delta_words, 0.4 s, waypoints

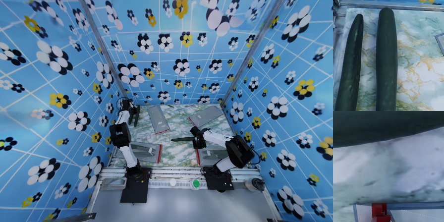R 243 892 324, 4 100 -4, 100 -4 -2, 0. L -365 763 663, -4 73 68, 100 0 6, 55. Camera 915, -3 76 65, 100 4 0

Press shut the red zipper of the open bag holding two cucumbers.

R right 1 up 19 near 76 tipaway 2 cw 6 tipright 2 L open 1
